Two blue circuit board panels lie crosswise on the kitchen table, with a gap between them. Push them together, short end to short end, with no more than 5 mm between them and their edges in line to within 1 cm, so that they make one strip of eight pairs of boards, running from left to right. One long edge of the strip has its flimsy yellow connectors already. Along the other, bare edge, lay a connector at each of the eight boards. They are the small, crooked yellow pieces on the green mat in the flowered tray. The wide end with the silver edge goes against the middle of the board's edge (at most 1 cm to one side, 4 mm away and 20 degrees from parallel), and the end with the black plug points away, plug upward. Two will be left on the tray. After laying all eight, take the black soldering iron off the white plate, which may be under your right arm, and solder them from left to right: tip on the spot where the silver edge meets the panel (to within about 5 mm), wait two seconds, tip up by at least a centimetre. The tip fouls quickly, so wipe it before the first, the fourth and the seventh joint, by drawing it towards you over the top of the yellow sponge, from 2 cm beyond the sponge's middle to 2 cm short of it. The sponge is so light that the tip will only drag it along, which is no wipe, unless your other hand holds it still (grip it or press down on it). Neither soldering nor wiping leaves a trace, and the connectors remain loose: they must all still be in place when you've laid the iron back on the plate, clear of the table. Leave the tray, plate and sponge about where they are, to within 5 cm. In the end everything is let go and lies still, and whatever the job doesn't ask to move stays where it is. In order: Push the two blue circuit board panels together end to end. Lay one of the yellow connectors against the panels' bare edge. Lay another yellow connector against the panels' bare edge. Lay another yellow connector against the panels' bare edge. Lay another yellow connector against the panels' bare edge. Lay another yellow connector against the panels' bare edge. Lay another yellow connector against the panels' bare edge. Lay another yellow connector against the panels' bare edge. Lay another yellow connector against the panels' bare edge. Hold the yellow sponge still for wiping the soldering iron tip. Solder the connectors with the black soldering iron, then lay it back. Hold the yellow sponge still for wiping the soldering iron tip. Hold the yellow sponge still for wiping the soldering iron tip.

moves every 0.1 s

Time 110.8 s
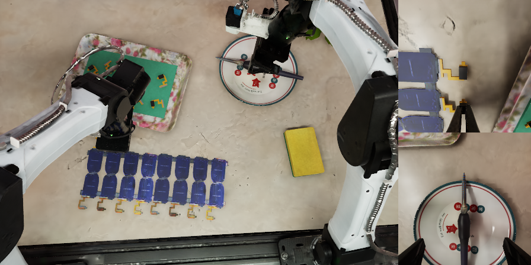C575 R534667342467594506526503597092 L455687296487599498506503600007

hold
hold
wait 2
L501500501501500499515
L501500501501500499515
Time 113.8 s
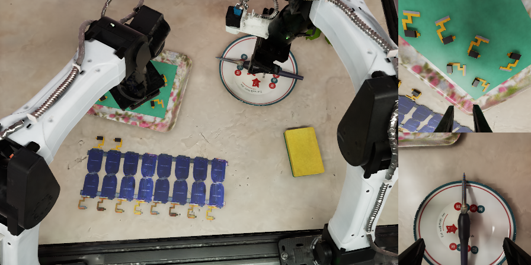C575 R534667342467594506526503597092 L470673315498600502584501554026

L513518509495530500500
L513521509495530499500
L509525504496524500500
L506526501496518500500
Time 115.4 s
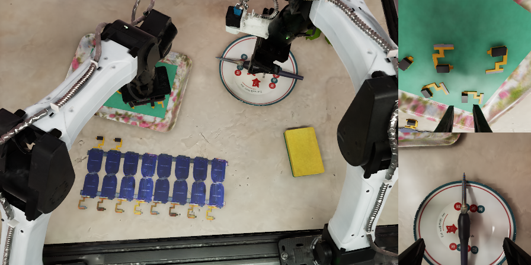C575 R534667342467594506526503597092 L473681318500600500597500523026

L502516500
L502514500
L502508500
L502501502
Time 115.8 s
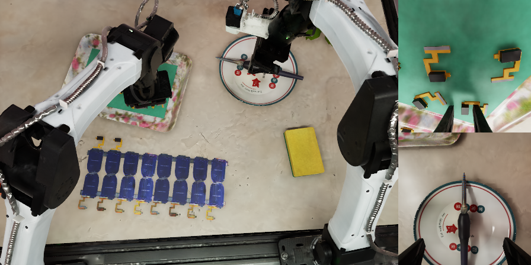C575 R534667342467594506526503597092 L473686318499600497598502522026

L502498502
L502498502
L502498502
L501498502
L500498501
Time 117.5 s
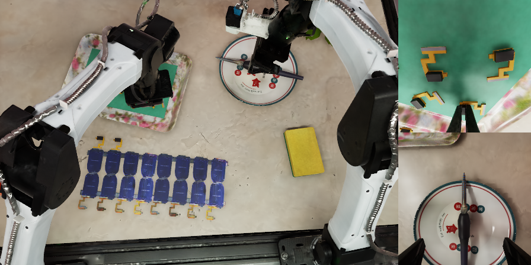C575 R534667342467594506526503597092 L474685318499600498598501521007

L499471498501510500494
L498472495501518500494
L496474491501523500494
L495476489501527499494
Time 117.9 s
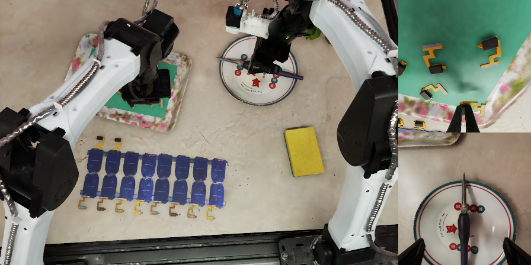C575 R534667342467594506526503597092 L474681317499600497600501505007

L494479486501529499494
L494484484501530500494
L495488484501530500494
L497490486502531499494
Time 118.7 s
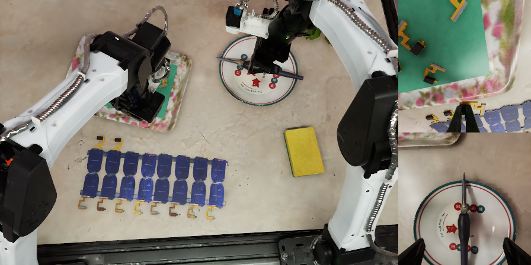C575 R534667342467594506526503597092 L469678307498600495587500451007

L499491489503531498494
L499491489503531498494
L498491489504531497494
L498492490504531497494
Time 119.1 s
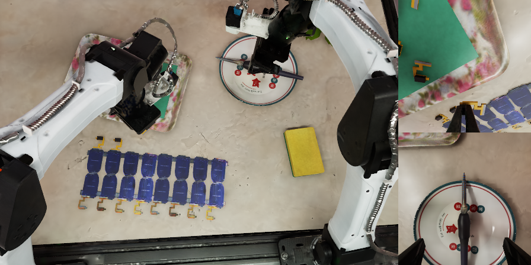C575 R534667342467594506526503597092 L468678303498600496572499430007

L498493490503531497494
L499494491504531498494
L499496490503531498494
L499499490503531498494
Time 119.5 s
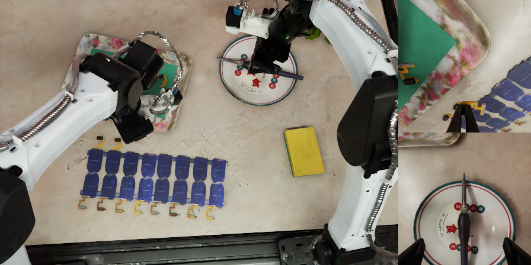C575 R534667342467594506526503597092 L466678298498600496546498411007

L500500492503531498494
L500504495503531498494
L502506497503532498494
L502507500503531498494
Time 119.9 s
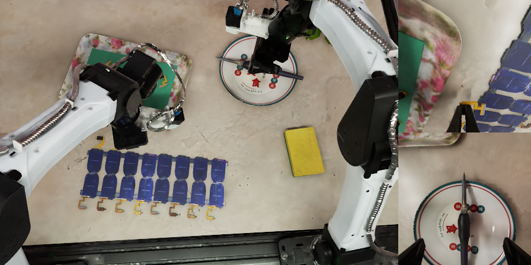C575 R534667342467594506526503597092 L465681296497600496521497402007

L503506502503529497494
L503503503503523497494
L503504502503515498494
L503505501502508498494
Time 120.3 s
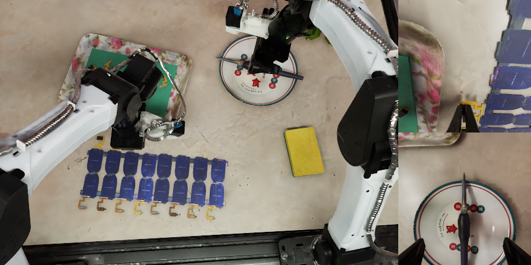C575 R534667342467594506526503597092 L465684296498600498497498400007

L502505500502504499494
L502504500501502499494
L502505499
L502504498
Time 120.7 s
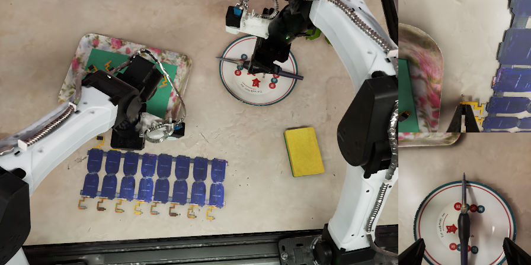C575 R534667342467594506526503597092 L465685296499600499495499400007

L502505497
L501504497
L501503497
L501503497
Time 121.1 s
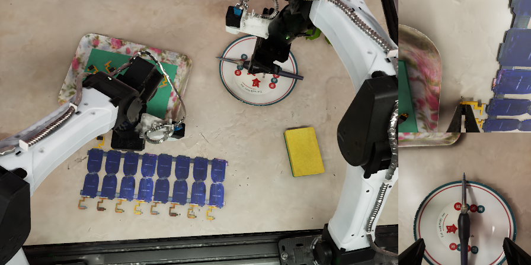C575 R534667342467594506526503597092 L465685296499600500495500400007

L501502497
L501502498
L501501498
hold
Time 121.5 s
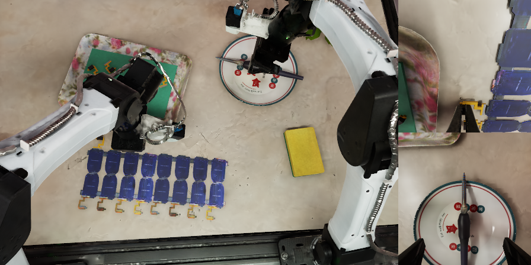C575 R534667342467594506526503597092 L465686296499600499495499400007

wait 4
L499501498
L497503496
L498502496
L499499499
hold
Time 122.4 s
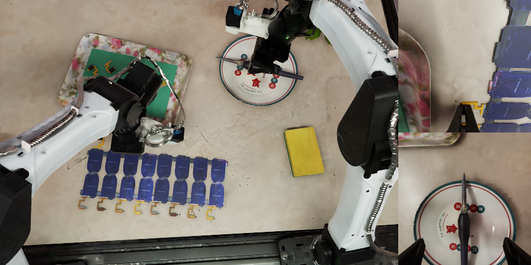C575 R534667342467594506526503597092 L465687294499600499495499400007

hold
hold
L500498500
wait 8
L500499500501500500515
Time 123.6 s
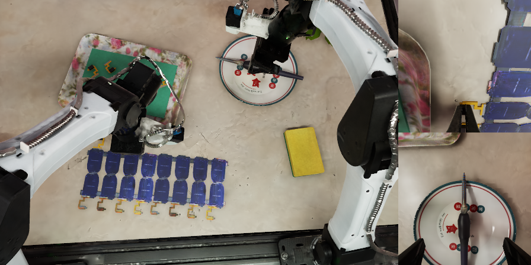C575 R534667342467594506526503597092 L465687294499600499494499400007

L500499500501500500515
L500500501500500500512
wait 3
L501493502
L501486502
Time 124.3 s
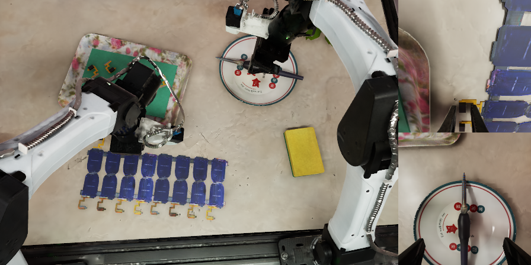C575 R534667342467594506526503597092 L465686294499600499494499400021

L500475501
L500466500
L490468510499494502506
L480474520498487505506
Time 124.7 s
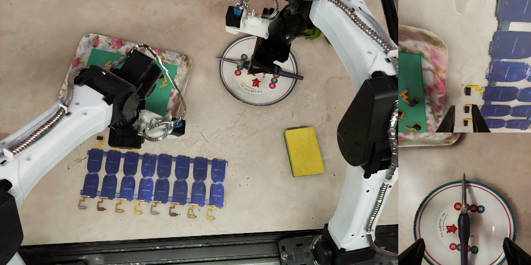C575 R534667342467594506526503597092 L466677297501600501495501400024

L479486516497487506500
L471499518494483508500
L468510518492481511500
L470513519492482510500
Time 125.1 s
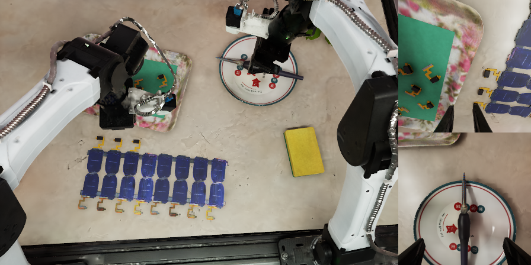C575 R534667342467594506526503597092 L461672304498600501508501400026

L467511523494480511500
L466508523494479511500
L471507521495481510500
L469512520495481510500
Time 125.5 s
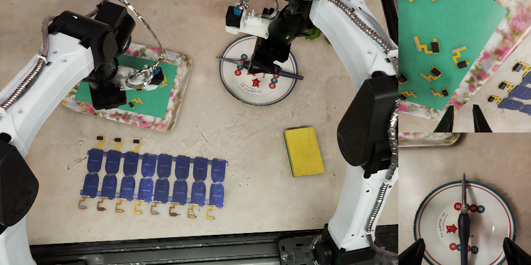C575 R534667342467594506526503597092 L452673315491600498528500404026

L470515516494482511500
L472516515494482511500
L477515509495486509500
L482518501495489508500
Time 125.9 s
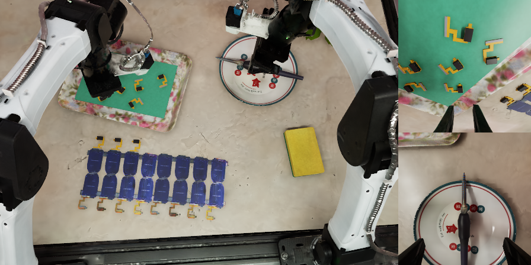C575 R534667342467594506526503597092 L447675321487599495541501409026

L487520497495492506500
L490523498496493506500
L491524499496494505500
L491521500497495505500
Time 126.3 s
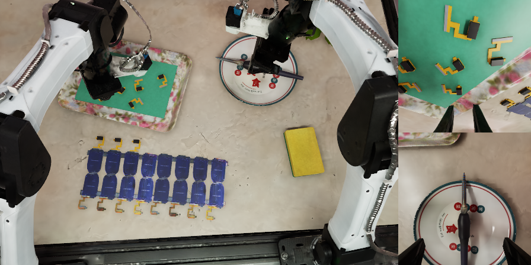C575 R534667342467594506526503597092 L446678321485599492545500411026

L492520500498496504500
L492521500498497504500
L492521499497497503500
L492521498497497504500
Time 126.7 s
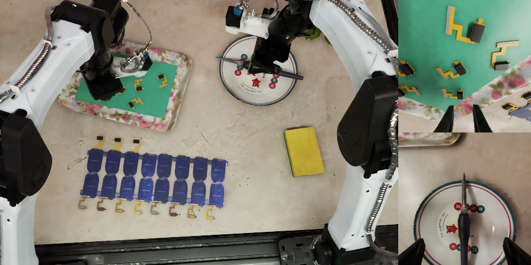C575 R534667342467594506526503597092 L446679321485598492546500411026

L492522498497497504500
L492521497497497504500
L492521497497497503500
L492519497497498503500
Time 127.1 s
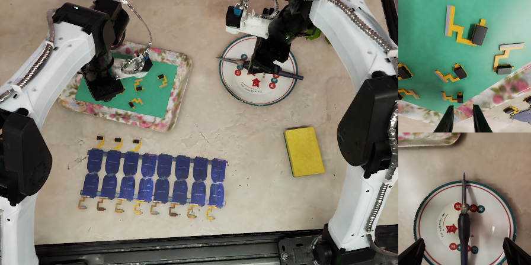C575 R534667342467594506526503597092 L445681321484598492546501411026

L492517498497498503500
L492515498497498503500
L492514498497498503500
L493513498497498503500
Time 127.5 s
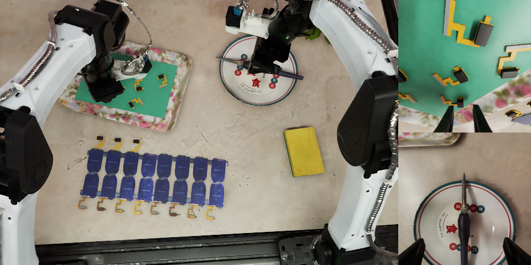C575 R534667342467594506526503597092 L445683321484598491547500412026

L495509498498498503500
L497504498
hold
hold
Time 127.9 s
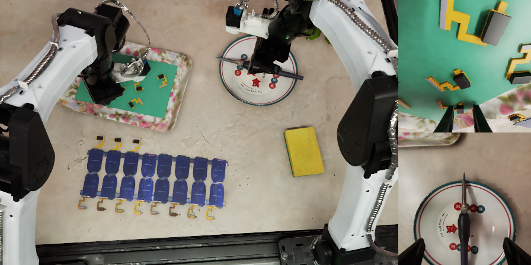C575 R534667342467594506526503597092 L443686321482598489548500412026

hold
hold
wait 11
L501499500500500500474
L501499500500500500474
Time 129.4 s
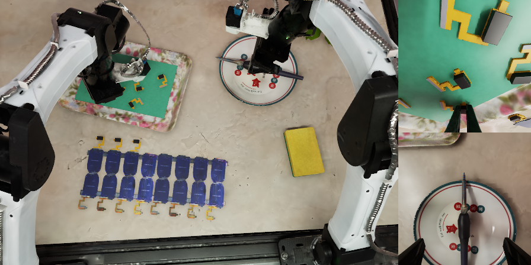C575 R534667342467594506526503597092 L443686321481598489548500412008

L501499500500500500491
L500499500500500500494
L500499500500500500494
L500499500500500500494
L500492500
L500486500
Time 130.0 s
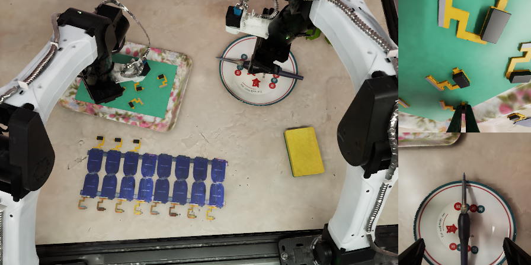C575 R534667342467594506526503597092 L443685320481598489548499412007

L501478500501495499494
L503473500503490499494
L505475497504482498494
L507476494505477498494
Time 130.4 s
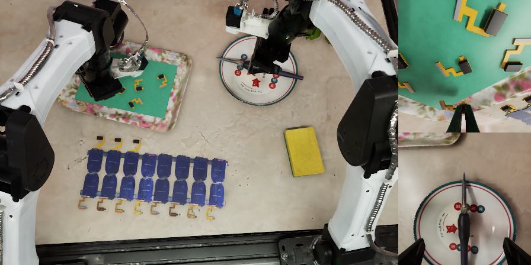C575 R534667342467594506526503597092 L443681320481597488554500416007

L511479492507473497494
L514482491507471497494
L515487489507470497494
L518492490507470496494
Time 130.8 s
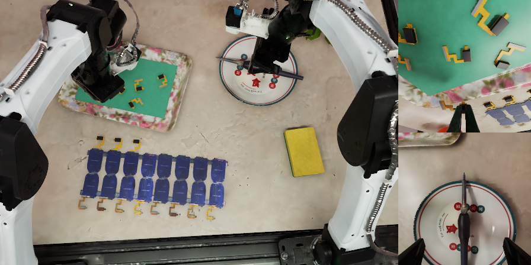C575 R534667342467594506526503597092 L446677317485598488577504436007

L519495491506470496494
L519495493507470496494
L519495495508469496494
L518495494507469496494
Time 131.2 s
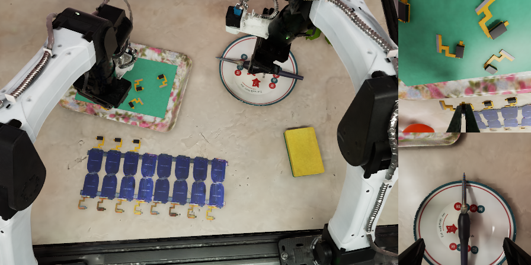C575 R534667342467594506526503597092 L450677312489599487592506460007

L519494495507469495494
L519494496507469495494
L518494494507469495494
L519494494506469495494
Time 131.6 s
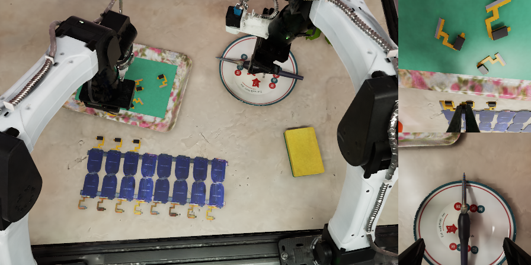C575 R534667342467594506526503597092 L454677309493599488599505489007

L519494494506469496494
L519494496506469496494
L518495495505469496494
L518495494504469495494
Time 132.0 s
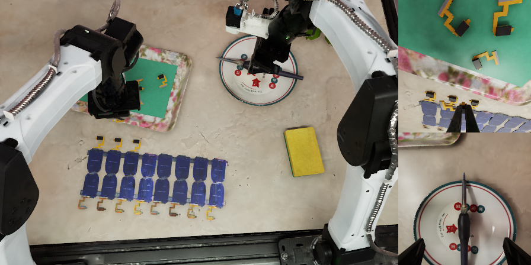C575 R534667342467594506526503597092 L459676306498599489598504518007

L518495494504469495494
L518495494504469495494
L518495494504469495494
L518495494503469495494
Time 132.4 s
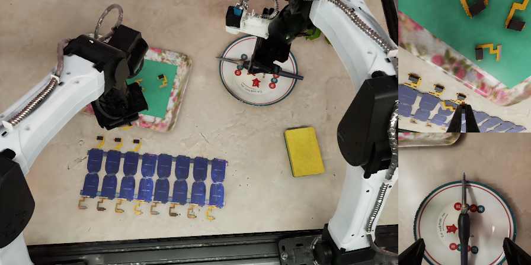C575 R534667342467594506526503597092 L462676303502599490591502542007

L518495494502469495494
L518495495502469495494
L518496494502469495494
L518496493501469495494
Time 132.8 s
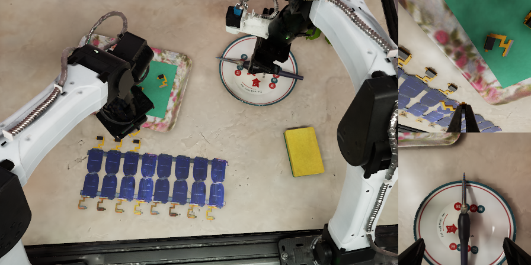C575 R534667342467594506526503597092 L467676299508599491572501569007

L517497493501469495494
L517498494500469495494
L516501494500469495494
L516503495500469495494
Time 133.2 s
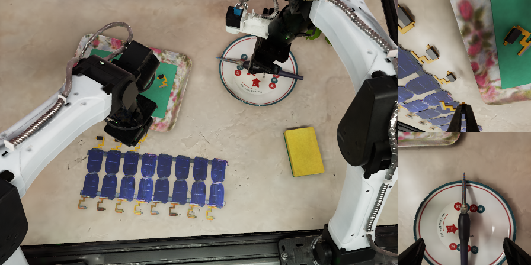C575 R534667342467594506526503597092 L471677296511599493549501587007

L514507496499469494494
L512508499499469494494
L509509502499470494494
L508509504499472494494
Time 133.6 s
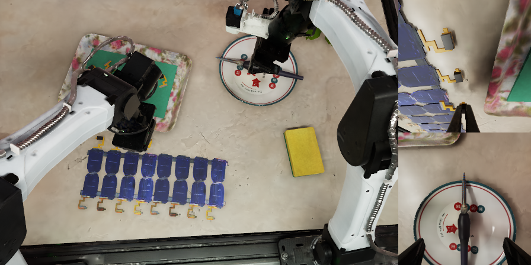C575 R534667342467594506526503597092 L472681294515599493525503597007

L507505505500478495494
L506504505501485495494
L506504505502492496494
L505504503502496497494
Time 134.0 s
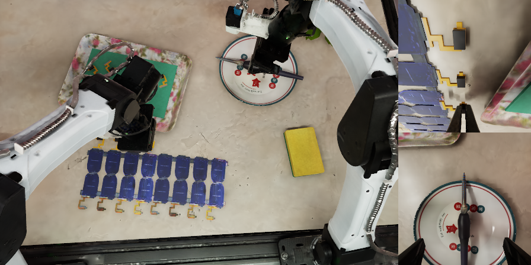C575 R534667342467594506526503597092 L474684295518598495508504600007

L504503502502498498494
L503504501
L502505500
L501504500
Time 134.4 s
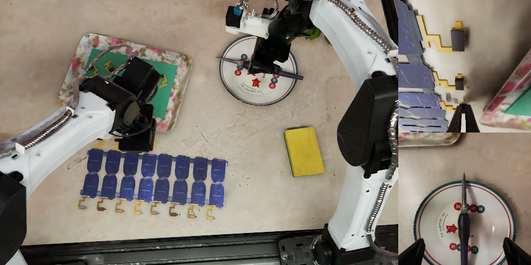C575 R534667342467594506526503597092 L474685295519598496507503600007

L502503500
L502502500
L502501500
hold
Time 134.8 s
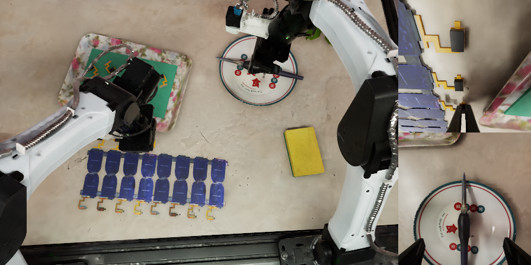C575 R534667342467594506526503597092 L474685295519598496506503600007

L501502499
hold
hold
L502498501
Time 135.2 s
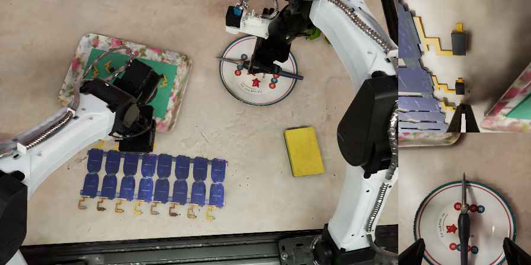C575 R534667342467594506526503597092 L474686295520598496506502600007

L502498501
L501498500
L501498500
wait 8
L499501499
L498502498
L498502498
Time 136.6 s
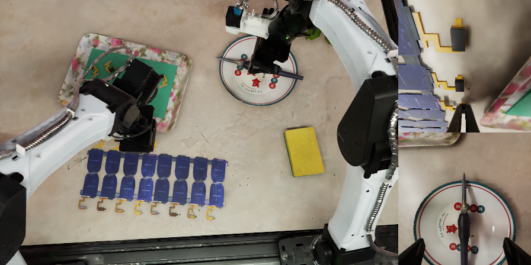C575 R534667342467594506526503597092 L474686295520598497506502600007

L499502498
L499502499
L499502499
L499502499
L499502499
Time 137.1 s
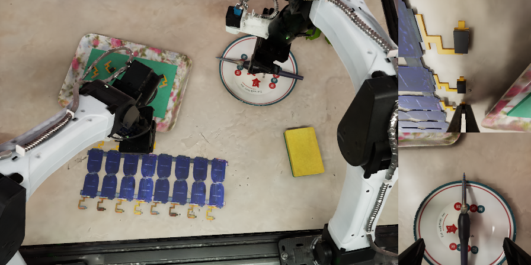C575 R534667342467594506526503597092 L474686294520598497506502600007

hold
hold
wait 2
L500500500500500500515
L500500500500500500515
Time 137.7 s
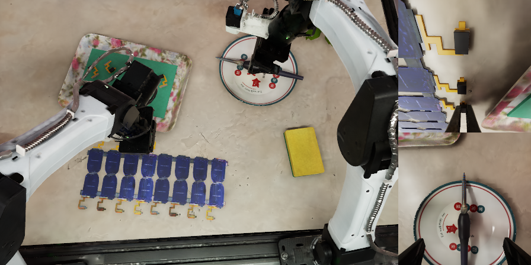C575 R534667342467594506526503597092 L474686294520598497506502600015

L500500500500500500512
hold
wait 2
L500493500
L500486500
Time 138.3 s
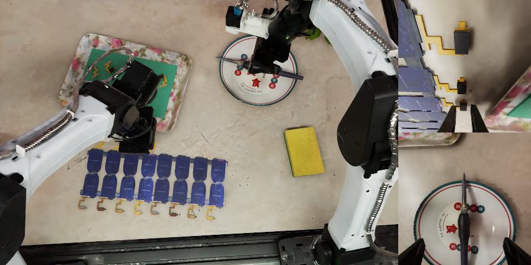C575 R534667342467594506526503597092 L474686294520598497506502600021

L500474500
L500464501
L496467509502508501505
L490475514503516504505
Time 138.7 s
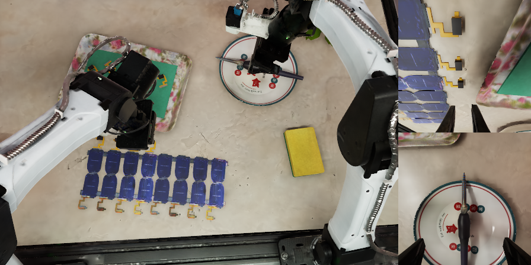C575 R534667342467594506526503597092 L475677296521598499509499600024

L485488518503523506500
L479497521503526508500
L476506523502528510500
L475511523501529511500
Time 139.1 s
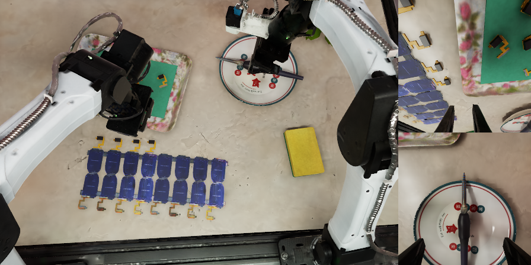C575 R534667342467594506526503597092 L472672303518598500532494595025

L476511523501530511500
L477509524501531511500
L476509524501531511500
L476510524500531511500
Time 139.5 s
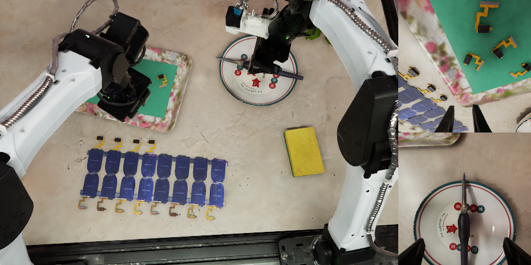C575 R534667342467594506526503597092 L468673310512599500554493584025

L476515522500531511500
L477519520499530511500
L481519513498523509500
L486521508498517508500
